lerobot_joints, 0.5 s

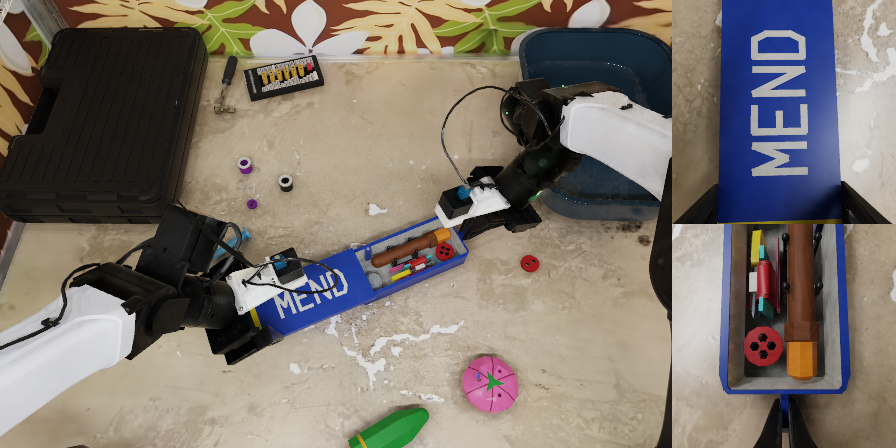R joints 12 129 96 -63 -29 -104, 375 -138 23, -21 45 -87, 91 42 0, 5. L joints -21 77 35 -23 20 40, 239 152 44, 22 -45 -87, -91 -41 -2, 81. Camera 18 24 703, 47 5 -88, 3 -100 -4
{"right_j1.pos": 12.1, "right_j2.pos": 129.1, "right_j3.pos": 96.3, "right_j4.pos": -63.1, "right_j5.pos": -29.2, "right_j6.pos": -104.3, "right_grip.pos": 5, "left_j1.pos": -20.8, "left_j2.pos": 77.3, "left_j3.pos": 34.9, "left_j4.pos": -23.5, "left_j5.pos": 19.7, "left_j6.pos": 40.4, "left_grip.pos": 87}

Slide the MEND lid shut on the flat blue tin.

{"right_j1.pos": 12.1, "right_j2.pos": 129.1, "right_j3.pos": 96.2, "right_j4.pos": -63.0, "right_j5.pos": -29.3, "right_j6.pos": -104.2, "right_grip.pos": 0, "left_j1.pos": -29.8, "left_j2.pos": 87.3, "left_j3.pos": 42.9, "left_j4.pos": -18.4, "left_j5.pos": 16.1, "left_j6.pos": 31.5, "left_grip.pos": 76}
